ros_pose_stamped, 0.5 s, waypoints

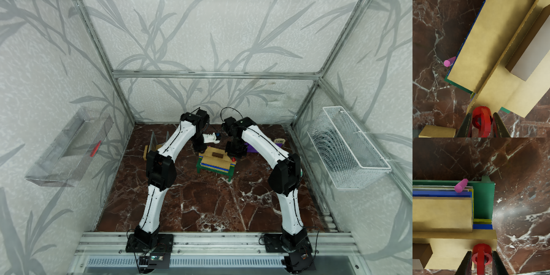R 359 -87 148, 0 0 -100, -27 -96 0, 21. L 408 81 150, 6 -18 -98, -97 -24 -1, 21. Camera -115 62 886, 64 -1 -77, 0 -100 1
right_pose: {position: {x: 0.3594, y: -0.0872, z: 0.1483}, orientation: {x: -0.991, y: 0.134, z: 0.000, w: 0.001}}
right_gripper: {position: 0.0207}
left_pose: {position: {x: 0.4082, y: 0.0810, z: 0.1503}, orientation: {x: 0.782, y: -0.616, z: 0.077, w: 0.051}}
left_gripper: {position: 0.0214}

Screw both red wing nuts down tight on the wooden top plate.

right_pose: {position: {x: 0.3594, y: -0.0871, z: 0.1484}, orientation: {x: -0.991, y: 0.135, z: -0.001, w: 0.001}}
right_gripper: {position: 0.0000}
left_pose: {position: {x: 0.4084, y: 0.0812, z: 0.1493}, orientation: {x: 0.783, y: -0.616, z: 0.075, w: 0.050}}
left_gripper: {position: 0.0592}
